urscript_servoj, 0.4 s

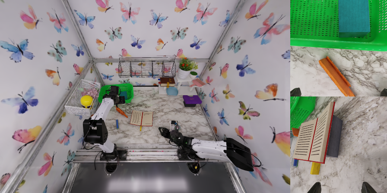R joints 62 58 8 20 20 66, 180 -87 80, 68 56 -47, 6 -69 -72, 47. L joints -2 93 79 -45 -7 -12, 404 307 179, 51 10 -85, 19 -98 0, 95. Camera -124 59 888, 64 0 -77, 0 -100 0
servoj([1.0848, 1.0058, 0.1370, 0.3406, 0.3508, 1.1487]) # right
rq_move(129) # right
servoj([-0.0402, 1.6267, 1.3738, -0.7833, -0.1202, -0.2131]) # left
rq_move(3) # left

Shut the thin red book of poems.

servoj([1.3943, 1.4518, 0.3343, 0.5507, 0.8891, 1.7944]) # right
rq_move(150) # right
servoj([-0.0402, 1.6286, 1.3759, -0.7855, -0.1172, -0.2113]) # left
rq_move(0) # left
